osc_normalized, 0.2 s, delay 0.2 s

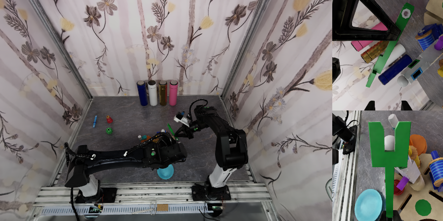R 264 -129 174, -16 85 -50, 89 -10 -44, 6. L 226 -69 232, 89 -11 -44, -32 54 -78, 27. Camera -141 -59 877, 64 -1 -77, -2 -100 0

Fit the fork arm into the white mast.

[0.000, 0.000, 0.000, 0.000, 0.000, 0.000, 1.00, 0.010, -0.032, 0.001, 0.185, -0.030, -0.087, 0.45]
